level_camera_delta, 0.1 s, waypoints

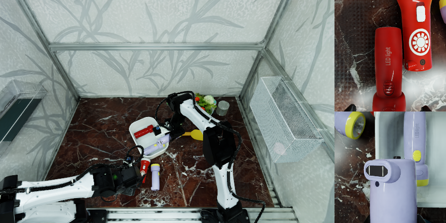R 5 755 459, -32 93 -19, -48 1 88, 36. L -181 798 250, 8 93 36, 97 1 -23, 60. Camera 880, 0 77 64, 100 1 0

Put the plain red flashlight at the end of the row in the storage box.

R500500500500501500464 L500510500499501501499
